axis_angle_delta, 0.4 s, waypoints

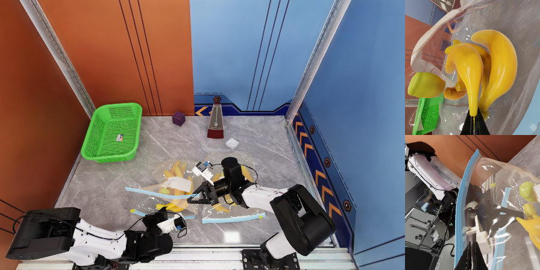R 163 -19 175, -35 93 -9, 61 15 -78, 3. L 169 95 63, 91 -20 -36, -40 -35 -84, 2. Camera -132 -63 880, 65 0 -76, 0 -100 0

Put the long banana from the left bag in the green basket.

right position: 0.0 0.0 0.0; rotation: -0.53 0.85 0.02 0.1; gripper: 0.0
left position: -14.2 -3.7 5.0; rotation: -0.41 0.41 -0.81 16.5; gripper: 0.0
